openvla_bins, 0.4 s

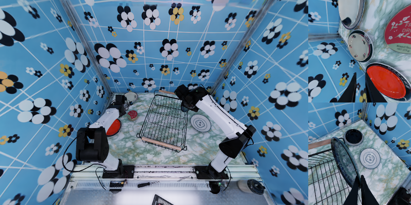R 265 21 663, 45 13 88, 79 41 -46, 5. L -298 64 804, -40 8 91, 48 87 14, 19. Camera 798, 0 -64 -77

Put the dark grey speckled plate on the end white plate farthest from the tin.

163 130 104 154 110 152 0 128 128 128 128 128 128 55
